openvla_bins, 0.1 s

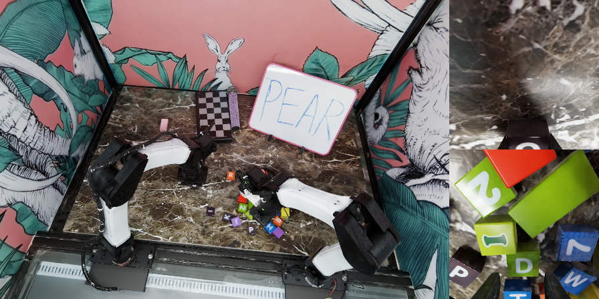R 130 227 906, -5 51 86, 73 -57 38, 38. L -112 131 983, -1 55 84, 100 8 -5, 28. Camera 920, 2 -54 -84

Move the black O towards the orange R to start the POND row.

128 128 128 128 128 128 104 128 128 128 128 128 128 0
